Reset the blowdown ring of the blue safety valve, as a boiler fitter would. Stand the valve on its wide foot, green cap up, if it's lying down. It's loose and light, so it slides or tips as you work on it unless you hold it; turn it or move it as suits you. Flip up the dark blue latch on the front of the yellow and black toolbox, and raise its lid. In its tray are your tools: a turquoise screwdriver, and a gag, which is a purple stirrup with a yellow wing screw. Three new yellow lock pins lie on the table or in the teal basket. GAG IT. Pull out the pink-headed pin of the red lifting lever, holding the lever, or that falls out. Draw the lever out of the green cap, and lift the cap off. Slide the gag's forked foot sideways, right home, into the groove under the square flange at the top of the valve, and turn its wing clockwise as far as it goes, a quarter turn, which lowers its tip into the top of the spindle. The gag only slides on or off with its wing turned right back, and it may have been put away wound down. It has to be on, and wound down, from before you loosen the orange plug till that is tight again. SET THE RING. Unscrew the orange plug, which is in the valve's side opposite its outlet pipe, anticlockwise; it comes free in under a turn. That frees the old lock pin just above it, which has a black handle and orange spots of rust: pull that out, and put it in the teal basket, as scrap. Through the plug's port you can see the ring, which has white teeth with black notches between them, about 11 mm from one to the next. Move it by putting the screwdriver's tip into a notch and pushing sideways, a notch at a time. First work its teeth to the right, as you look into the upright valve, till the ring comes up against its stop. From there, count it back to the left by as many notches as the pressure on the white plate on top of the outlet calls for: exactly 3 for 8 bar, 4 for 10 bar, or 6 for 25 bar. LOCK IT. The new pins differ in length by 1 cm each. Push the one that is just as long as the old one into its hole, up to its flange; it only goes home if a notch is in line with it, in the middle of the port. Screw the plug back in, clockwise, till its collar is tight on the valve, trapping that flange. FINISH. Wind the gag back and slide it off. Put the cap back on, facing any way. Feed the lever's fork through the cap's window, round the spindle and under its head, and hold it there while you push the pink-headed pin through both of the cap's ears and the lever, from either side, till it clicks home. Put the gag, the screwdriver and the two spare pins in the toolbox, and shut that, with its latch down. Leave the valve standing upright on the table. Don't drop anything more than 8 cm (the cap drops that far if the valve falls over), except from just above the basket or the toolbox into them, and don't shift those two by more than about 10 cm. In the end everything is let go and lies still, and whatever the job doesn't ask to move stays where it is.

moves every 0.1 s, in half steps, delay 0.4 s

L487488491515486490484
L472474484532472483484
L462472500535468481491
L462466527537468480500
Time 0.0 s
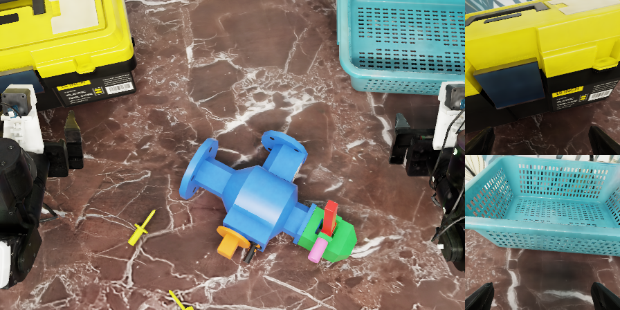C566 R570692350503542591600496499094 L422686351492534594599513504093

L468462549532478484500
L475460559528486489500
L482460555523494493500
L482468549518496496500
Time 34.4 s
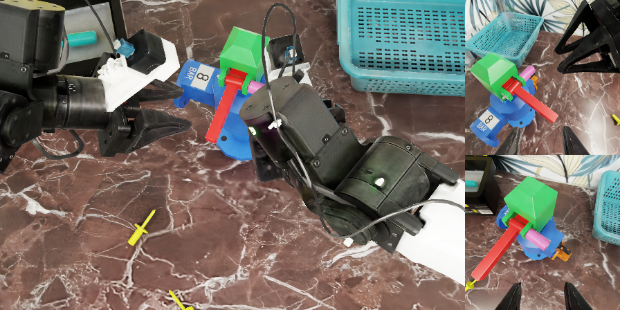C566 R509651331480567571596499528043 L481647330584549523527499404043

R491482500507396505500 L488512521506388495500
R492486497504396505500 L485522519506386495500
R486494480502420504500 L474512528508408494500
R481498465500444504500 L465502542510432493500
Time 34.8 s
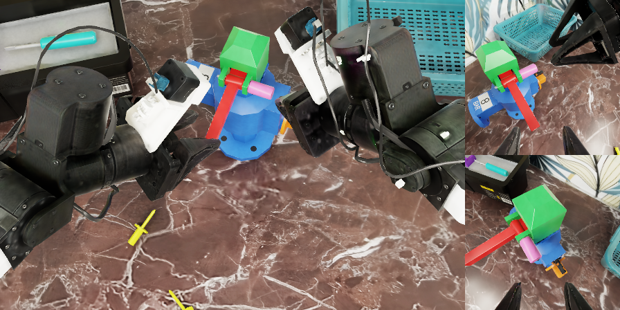C566 R514650338454567558578500563043 L488649323569552550560497420043

R482500453498466505500 L462498545509452496500
R482494462496476506500 L472496538510466497500
R486492471496484506500 L481498529508476498500
R489492477496488506500 L488500526506482499500
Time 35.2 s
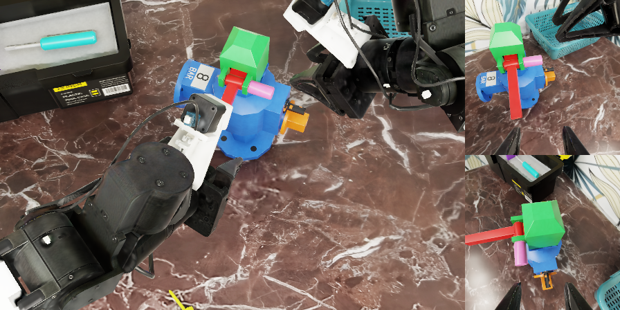C566 R516649344436566538550498587043 L491652319546553571585497447043

R490494485498492505500 L493500521506486499500
R493494490 L494500516504490500500
R497494495 L494498510504494500500
R498496496 L495498504
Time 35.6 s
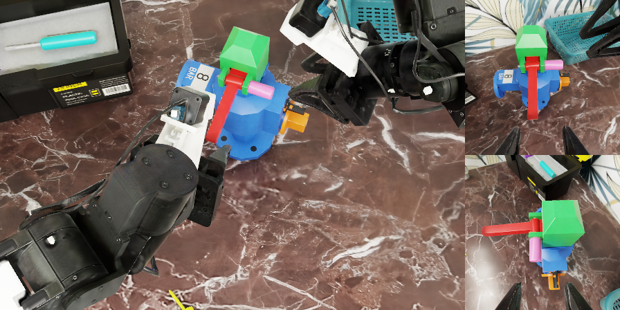C566 R515649340431566531540499591043 L488652322538551577591497458043

hold
hold
hold
hold
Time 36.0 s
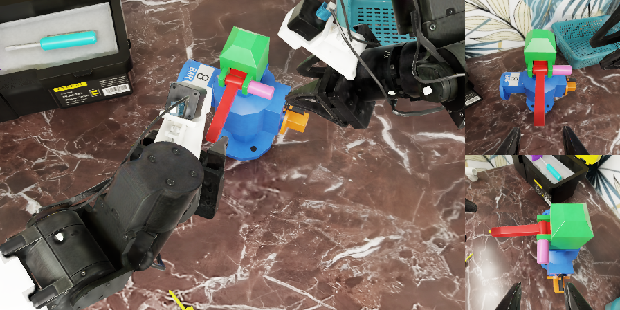C566 R514649339429565528537501593043 L487652324534549580593498463043

hold
hold
hold
hold
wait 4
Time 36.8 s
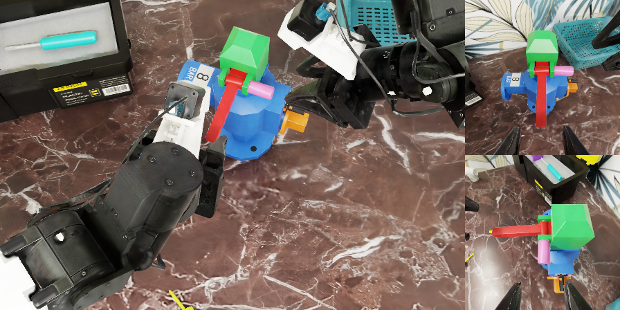C566 R514648339429565528537501593043 L487652324533549581593498463043

hold
R485518510 L507514519
R471528514 L512524534501500502500
R463538520 L516532543504500503500
R475540521 L518528533
R479544526496504497500 L520518528
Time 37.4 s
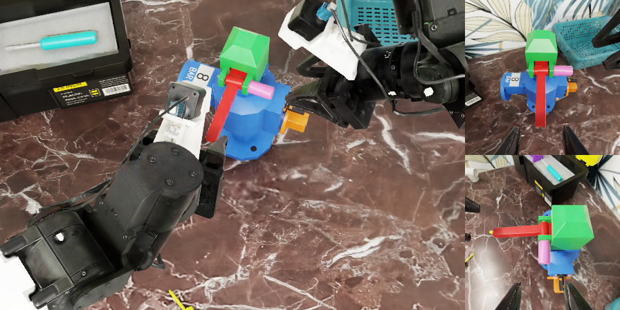C566 R514648339429564528537500593043 L487652324534549580593498463043

R484546526494504496500 L518506529
R482546522494504496500 L518506529
R485544519495504498500 L516506523
R487542520495504498500 L517502521
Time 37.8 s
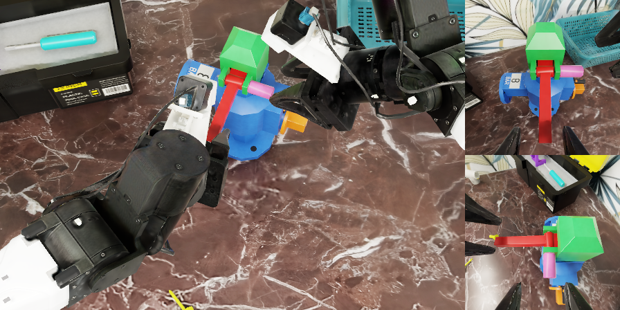C566 R509649339428563529536499593043 L488657329532550580593500463043

R489540519495502498500 L517498521
R487540520 L516500523
R486542518496502495500 L516500523
R485540516496502495500 L515496522
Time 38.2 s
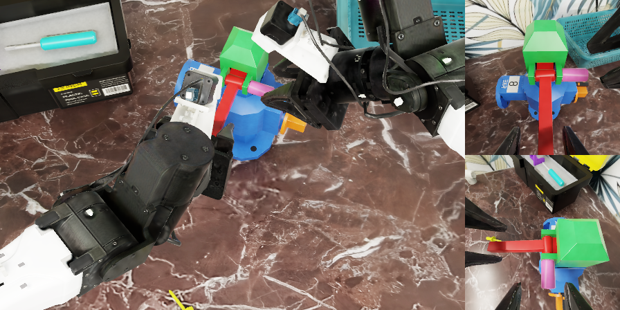C566 R506651340428563529537499593043 L489659332532550581593500463043

R489538514496502495500 L515490517505500496500
R495536513494502496500 L513484514505500496500
R498534514494504496500 L512484512505500496500
R500534513494502496500 L512484512505500496500
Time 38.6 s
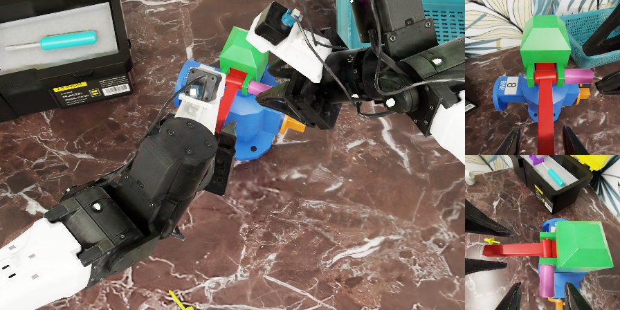C566 R505653341428563529537499593043 L490662334532550580593501463043

R499534512495502498500 L512484512
R499534512495502498500 L509486509
R500530509495502498500 L505490506
R501518506 L504496503
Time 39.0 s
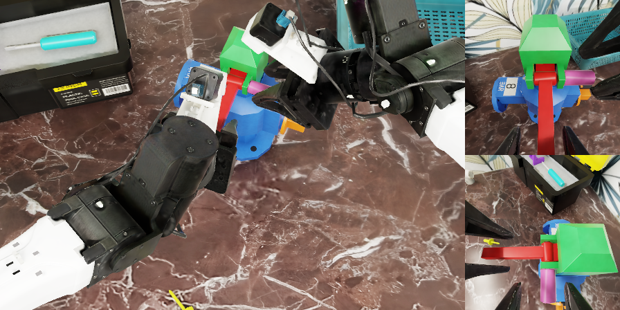C566 R504653342428563529537498593043 L490662335532550580593501462043

R503504505
hold
hold
hold
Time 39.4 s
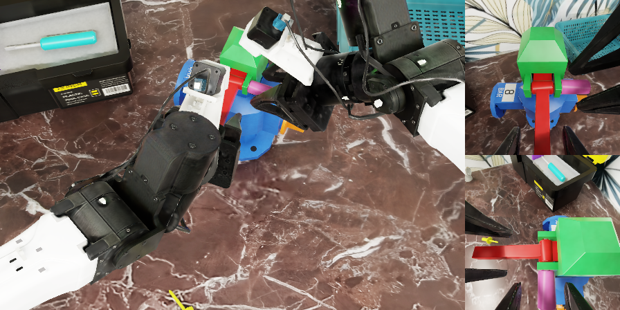C566 R504657343429564528537500593043 L491660336533548581593500462043

hold
R499500498500500500460 L499500498500500500460
R499500498500500500460 L499500498500500500460
R500500500500500500478 L499500498500500500478
R500498500500500500485 L499500498500500500487
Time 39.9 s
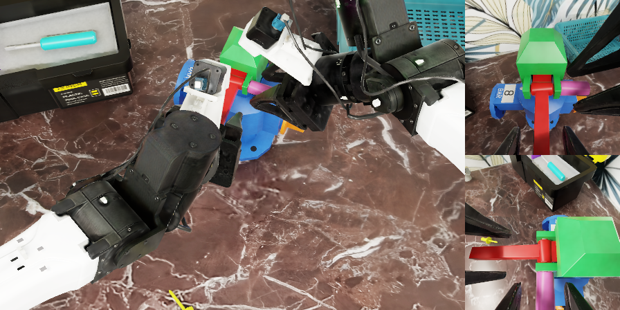C566 R503657343429564528537500593043 L491660337533548581593500462043

R500498500500500500485 L499500498500500500487
R500498500500500500485 L500500500500500500487
hold
hold
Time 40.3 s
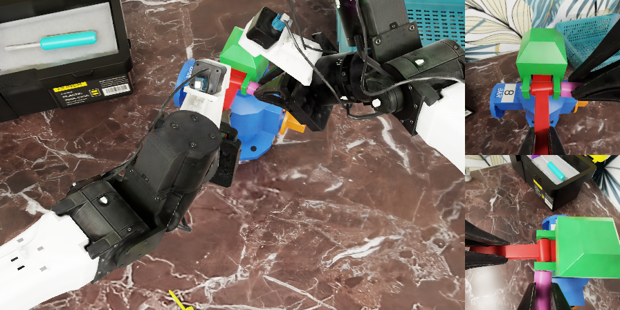C566 R503657343429565528537500593016 L491660337533548581593500462013

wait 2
R504500498 L497498499500498500490
R507500497 L496496500501496502490
R510502493499500498490 L493498503502498508490
R514504491498500496490 L488500508505498515490
R519508489496502495490 L483504511504498513490
R524510486495502494490 L481506511503496510490
R527510482495502494490 L486506507498490496490
R529510482495502494490 L487506502496484487490
R532510480495502494490 L489502501497476490490
R532510480495502494490 L489500501499470498490
R533510482495502494490 L488498503505466511490
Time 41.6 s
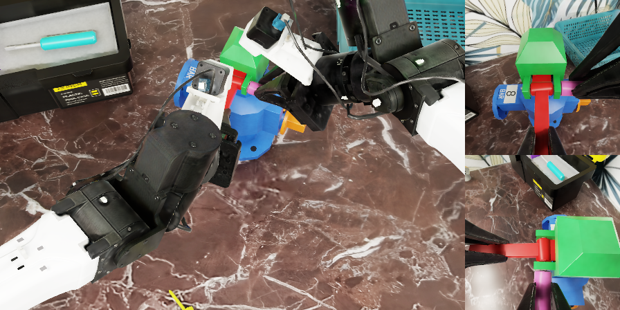C566 R504657343429565528538500593016 L491660337533548582592504461013

R533510482495502494490 L485498510508464521490
R529510482493502495490 L476502514507476514490
R525510479491504495490 L468506517503490505490
R524510480490506494490 L465508515499504494490
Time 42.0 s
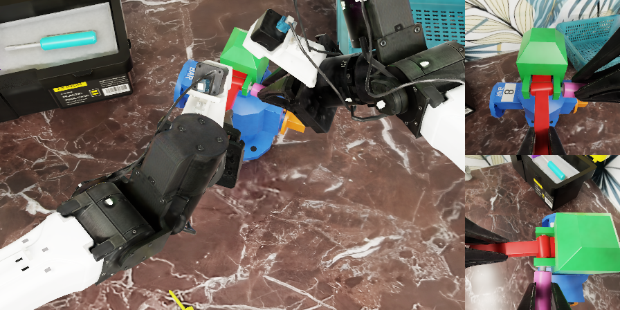C566 R505657342429564528537500593016 L492660336530548583594500466013

R525512479490506494490 L464510513495512485490
R530510474491504495490 L468510511495508489490
R536508474491504495490 L475506508498500496490
R540506472493504495490 L478506506500494504490
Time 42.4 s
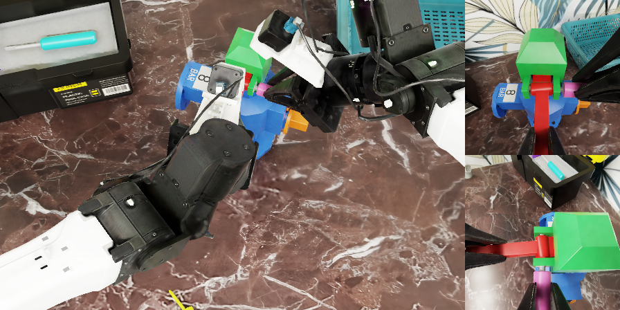C566 R507657343428564529536499593016 L494660336525548584595504469013

R542504471494502496490 L478504506501490506490
R542504471494502496490 L478504506501488506490
R539504475493502495490 L475506508501486506490
R533504477495500494490 L472506511501486506490
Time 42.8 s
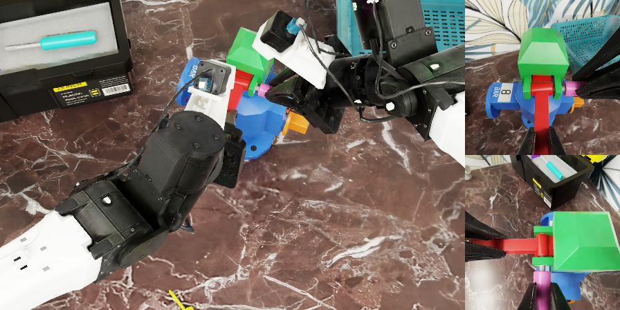C566 R507657342428563529537499593016 L493660336535548580592498461013

R532506478495500494490 L469506513501484506490
R531504481495500494490 L469506513501484506490
R531504481495500494490 L469506513500484504490
R531504481495502494490 L470506512500484504490
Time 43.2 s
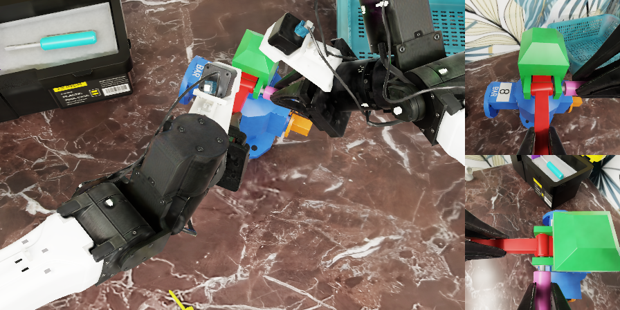C566 R509657341428563529537500593016 L495660335537548580591499459013

R531504481497500493490 L470506512500484504490
R531504481497502493490 L469506513500484504490
R508504489495502494490 L469506513500484504490
R486504498495500494490 L470506512500484504490
R481502502495500494490 L470502512500486504490
R478502504496500495490 L476500510500490504490
R491502500496502495490 L491498504503500507490
R504506494496502495490 L495500504505504515490
R511510490493502495490 L494506505501504506490
R516512488492504493490 L488512508498502496490
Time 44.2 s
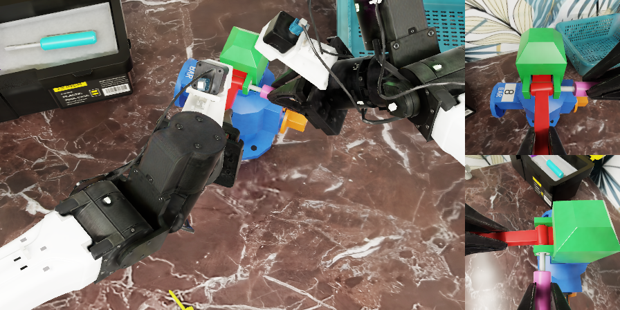C566 R507658342429564529537500593016 L491660337531548582593500465013

R520512486492502493490 L490510503497494493490
R520512481492502493490 L491510495496488491490
R520514477492500493490 L492504493502480504490
R523514478492500493490 L491500491505474515490
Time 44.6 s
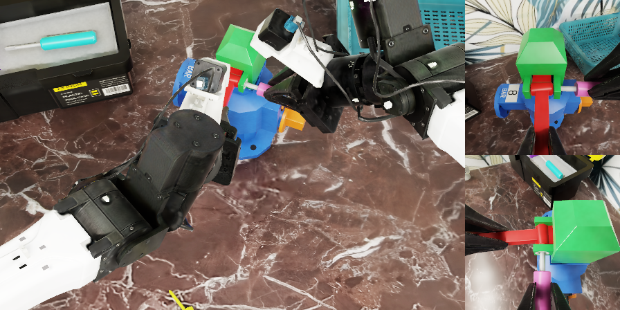C566 R507657343429564529538500593016 L490660337530548583593503465013

R525514479492502493490 L494498496507472519490
R530514479492502493490 L495498503506472517490
R530512479492502493490 L492502506501488502490
R527512478492504493490 L485506510495500489490
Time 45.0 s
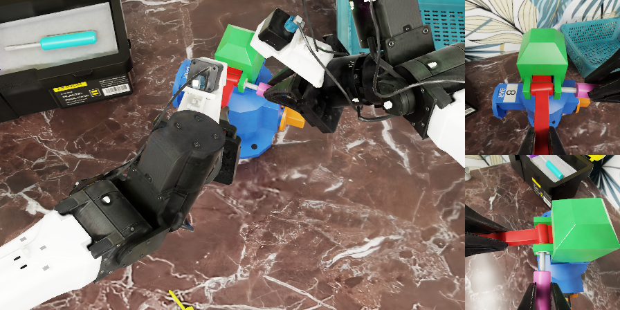C566 R507657342429564529538500593016 L491660337528547584595500468013

R524512477490504494490 L478508509496510487490
R524512475490504494490 L474512506495520489490
R526508472491502495490 L479508499498516496490
R530506470492502497490 L491504495500510504490
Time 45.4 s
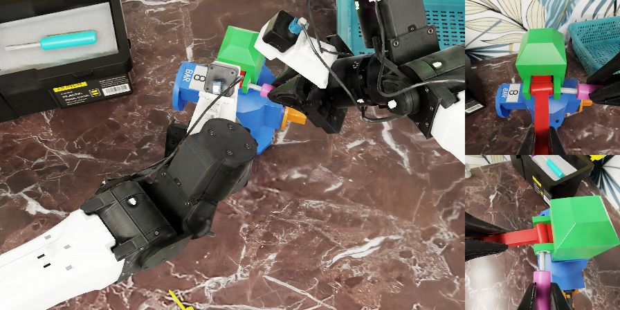C566 R508658342429564529537499593016 L492660337520547586596505474013

R533504471494500496490 L497502495502504508490
R527504474495500498490 L499502494501504506490
R518504478 L499502494501504506490
R513504480 L501502493500504504490
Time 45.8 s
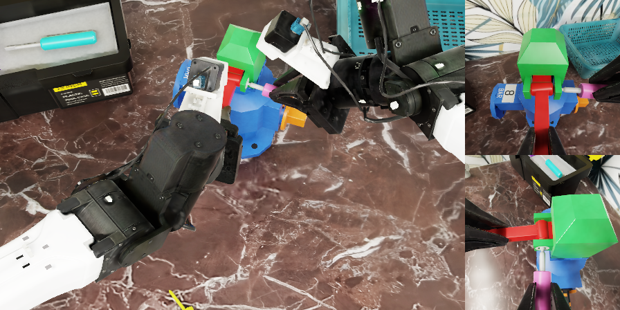C566 R509657342429564529537499593016 L491660337530547583594498467013

R511504481 L501502493500504504490
R509504482 L501502493500504504490
R510504484 L501502493500504504490
R504502489 L503502492500504504490
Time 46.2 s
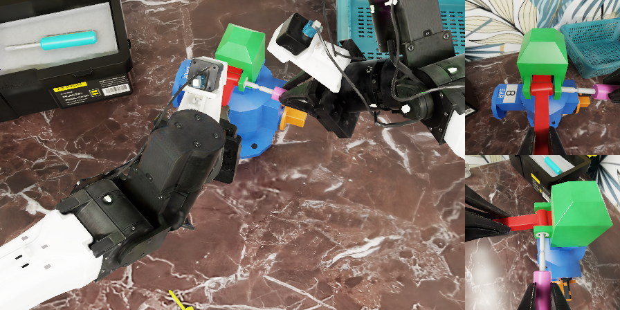C566 R511657341429564530539500592016 L491660338530547583594499467013

R500496496 L503502492
R498488501 L503502492
R497488504 L504502494
R497488504 L504500494
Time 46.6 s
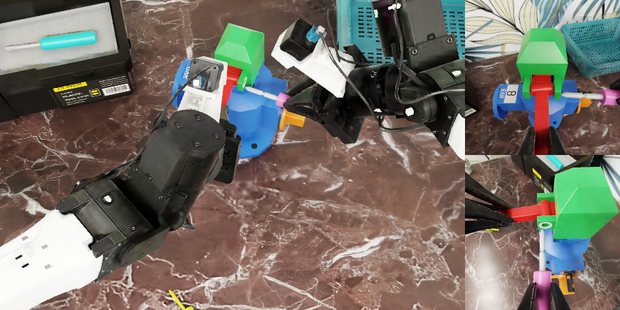C566 R513659339430566528539502592016 L490660338529547583594500467013

R497492504 L502500495
R497494504 L503500496
R497494504
R497494504
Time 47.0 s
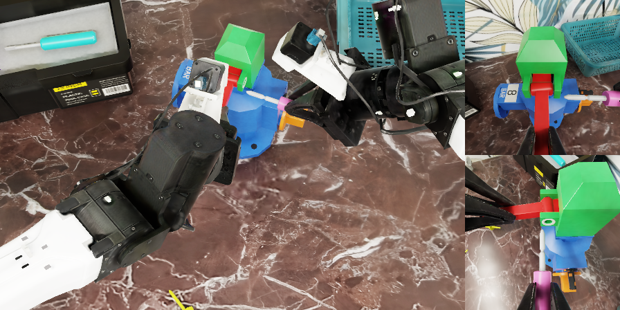C566 R513659338430566527538502592016 L490660337529548583594501467013

R497494504
R497494504
R499496503
R499496503
hold
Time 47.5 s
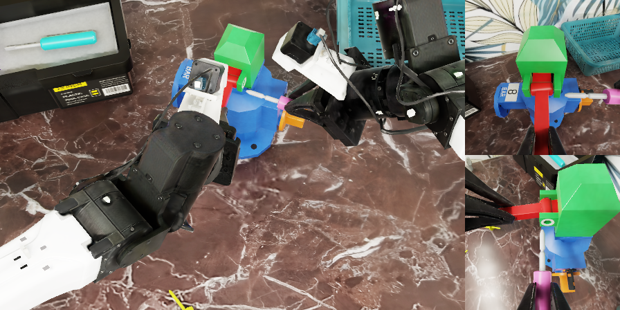C566 R513659338430566528538502592016 L490660337529548583594502467013

hold
hold
hold
hold
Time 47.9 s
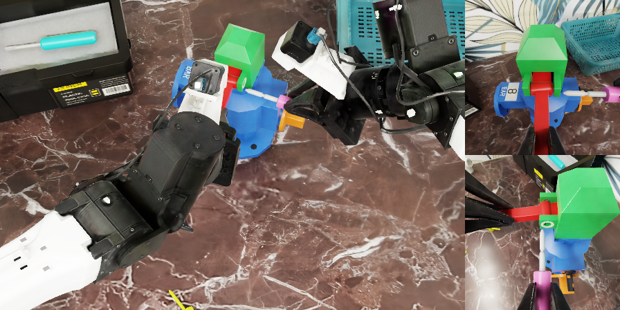C566 R513658338430566528538501593016 L490661337529548583594502466013

R506498499 L504494500492502502490
R513498496 L506492499487504506490
R518498491 L509488500480504510490
R521500488 L509490500477504511490
R520506481 L506496504478502510490
R521516479494498496490 L508498503480502510490
R516524479491498495490 L507502501486502507490
R508526480491498495490 L507506501488502503490
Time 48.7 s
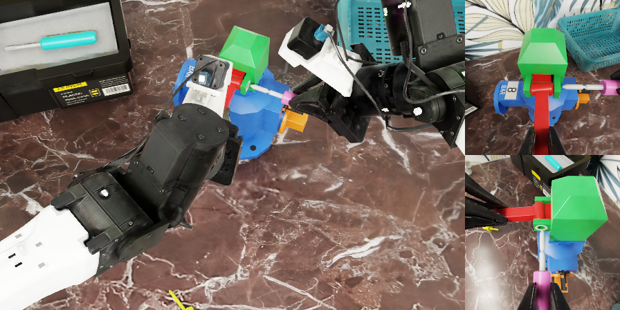C566 R515657339429564530539500592016 L491659336529553580593503464013

R505526482491498495490 L503508492492502502490
R503524483492498497490 L499508485494502501490
R503522483492498497490 L495506476
R503522483492498497490 L491506469
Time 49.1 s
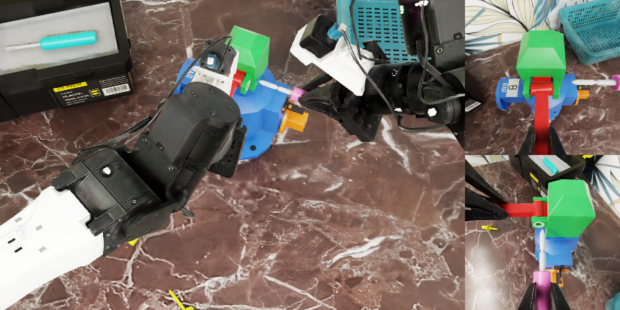C566 R517655339429563531539498592016 L491657336527560576593504463013

R503516488492498497490 L488502466
R501510493 L488500466
R500506496 L490502476
L493504486
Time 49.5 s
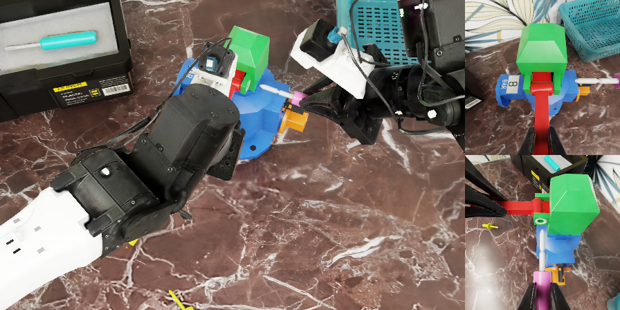C566 R518656338429564530538499592016 L490658335527561575593504463013

L497504493
L497504495
L497504495
L498504496
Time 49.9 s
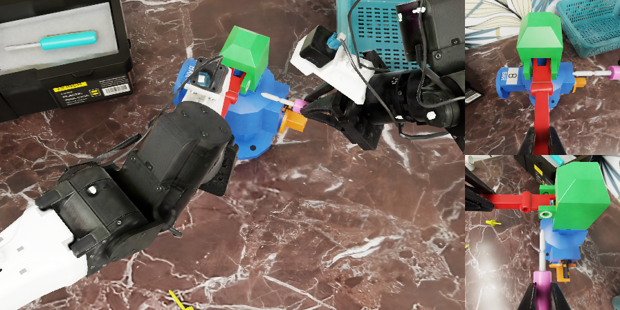C566 R518658336430566528538501593016 L489658331528561574593503462013

L498502496
hold
hold
hold
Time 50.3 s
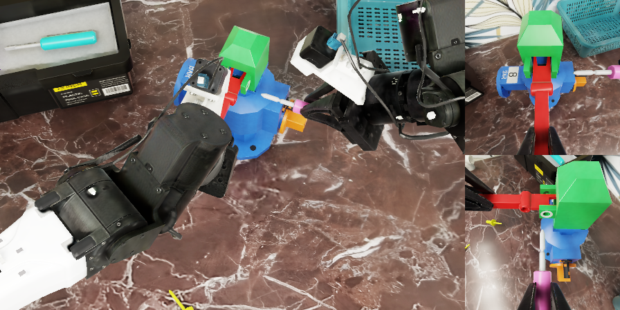C566 R518658336430566528538501593016 L489658330528561574593504463013

hold
L503496501
L503496501
L503496501
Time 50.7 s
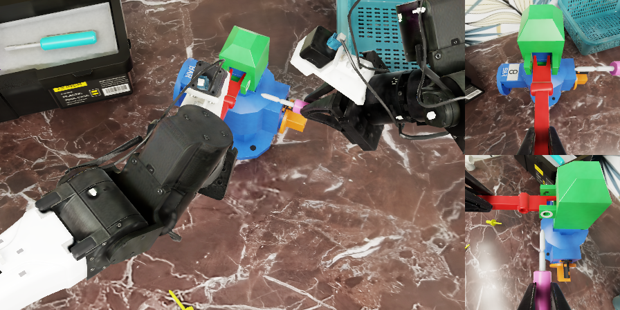C566 R518658336430566528538501593016 L488659330527562574593504463013

L501496502
L501496502
L501496502
L501496502
L501496502
L501496502
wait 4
R519498493 L492502488501502497490
R539498483 L485502474
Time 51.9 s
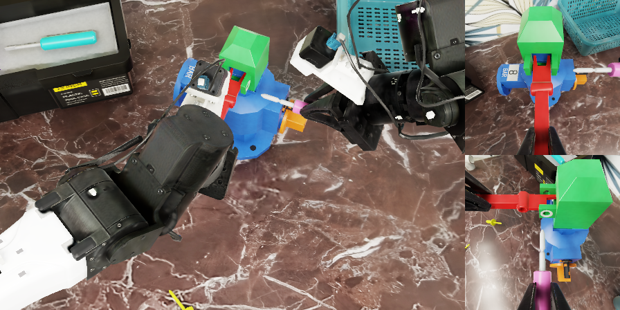C566 R518658336430566527538501593016 L489658330527562574593504463013

R559514476502508499490 L479504461502504495490
R569528464500516500490 L477508453502506495490
R573558458502536499490 L476512450500506496490
R574576469505554497490 L477514449500504496490
R579594480507568497490 L475516443
R585594497509580496490 L469522440
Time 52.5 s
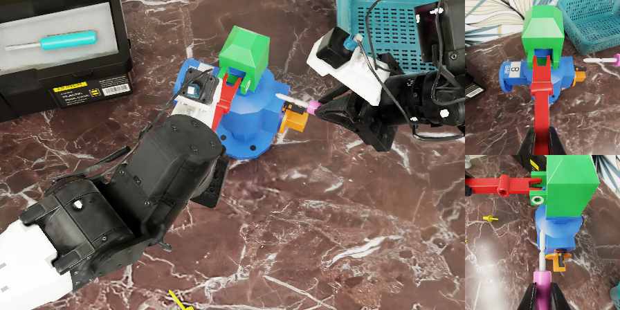C566 R524660336431567529541503591016 L486657326529561574592503462013

R592592511511586495490 L445558460499506503490
R596588514513588494490 L421592485498510505490
R599586516515590495490 L412618502496516506490
R603586515517592494490 L424612512499524503490
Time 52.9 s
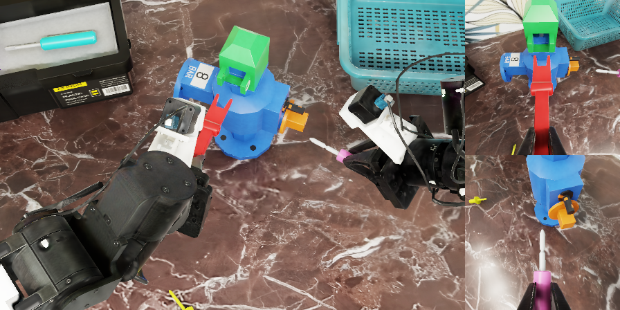C566 R535677325440570539560506580016 L483656318533559574591500459013

R593566517518582496490 L441600511504532498490
R582546522520572495490 L448592512506536495490
R555522531521552497490 L452590512508540494490
R536514529519534498490 L454588511510542493490
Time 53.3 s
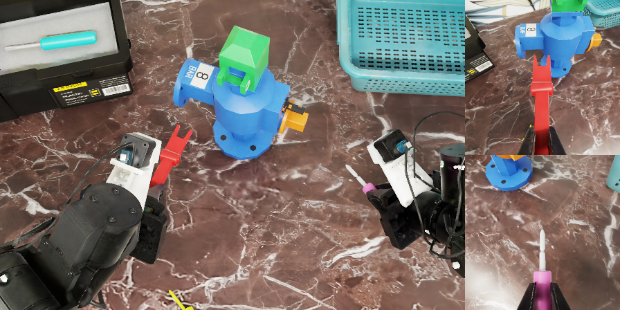C566 R547697320462574555585504552016 L467671315531562572592502460013

R523510524517522498490 L456586510511544495490
R517512521517514498490 L458586509513546494490
R515508513513512498490 L473564509514544493490
R515506504508510498490 L487542506519542493490
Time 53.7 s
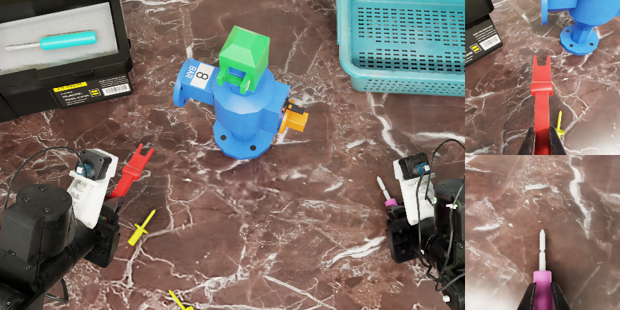C566 R557709320482575564597501526016 L451689317533564569589501455013

R515506495503510496490 L511518504522536494490
R515506495502510495490 L521516498520528495490
R515506495502508495490 L522522491513520494490
R515506495502510495490 L517528489508514494490
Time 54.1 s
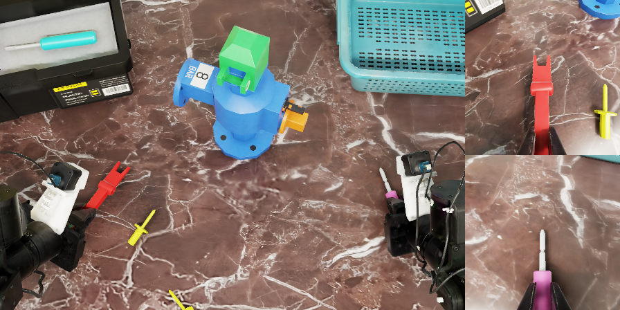C566 R557710323483570569597501522016 L439705319540567563585498448013

R513506496500508496490 L514518491506512495490
R511506495498506496490 L512508492506510495490
R506506495 L511502490506508495490
R504506494 L511504486502508495490
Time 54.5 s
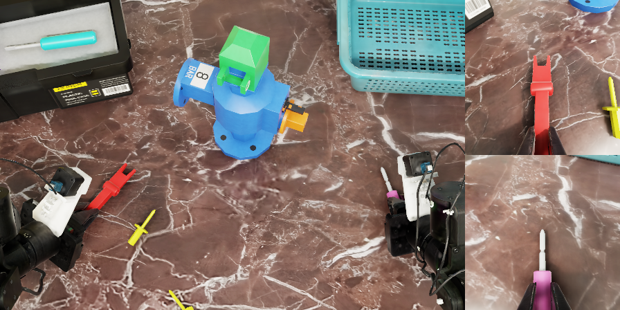C566 R558710323485569570598500521016 L439709321547563562579501439013

R502506495 L511508481500506496490
R501506493 L511510481497506495490
R501506493 L508508485498506496490
R499506494 L506504490
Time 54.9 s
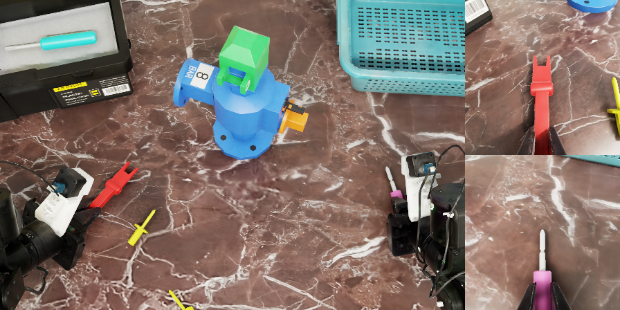C566 R559710323488569572598499518016 L440710322548561564579503438013

R499506494 L503500496
R499506494
R500506496
R500506496
